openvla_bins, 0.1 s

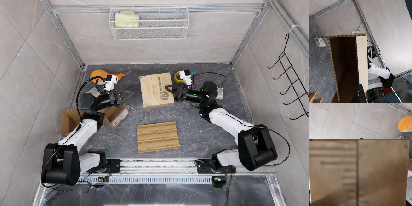R 62 -61 762, -97 -21 8, 5 15 99, 86. L -108 -42 740, 95 -30 3, -1 -11 -99, 0. Camera 922, -1 -51 -86

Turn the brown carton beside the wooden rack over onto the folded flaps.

128 128 128 128 128 128 217 128 128 128 128 128 128 0
